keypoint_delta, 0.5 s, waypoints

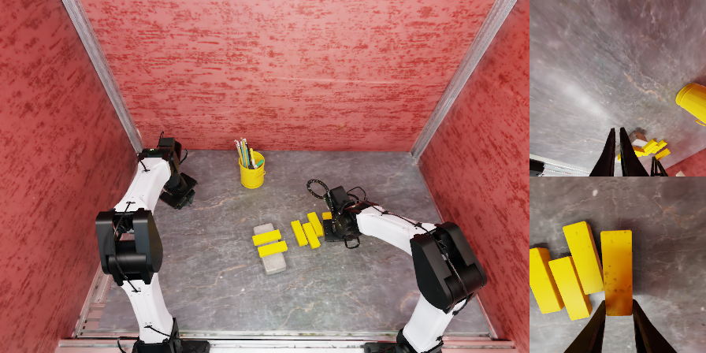R 236 853 449, -2 96 28, 100 -1 9, 29. L -235 759 509, 11 99 13, 55 -17 81, 4. Camera 888, 1 78 63, 100 -1 0

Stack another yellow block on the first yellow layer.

R443450471506499500483499502 L500500500498501496503499504
